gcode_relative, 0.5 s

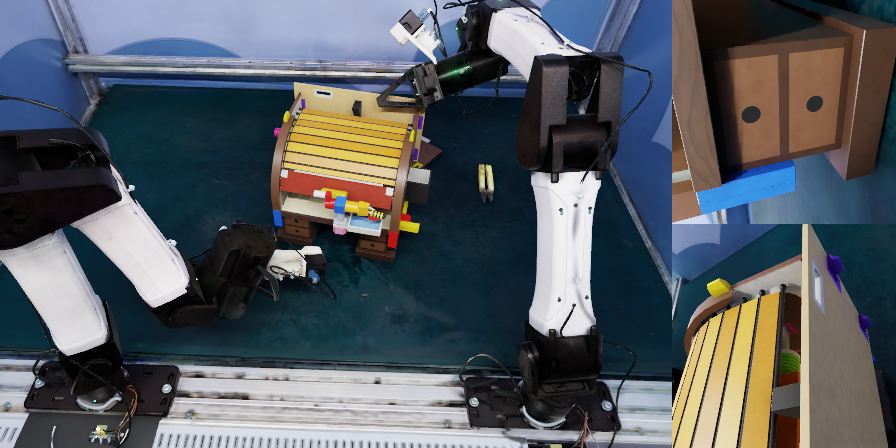R 427 -90 209, -8 92 -38, 86 -13 -50, 30. L 253 102 63, 94 -15 -31, -30 8 -95, 0. Camera -296 -34 686, 67 3 -74, 4 -100 0

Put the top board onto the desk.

T1 G91 G1 X0.7 Y-0.4 Z13.6 A-0.3 B-1.3 C0.0 S29.2
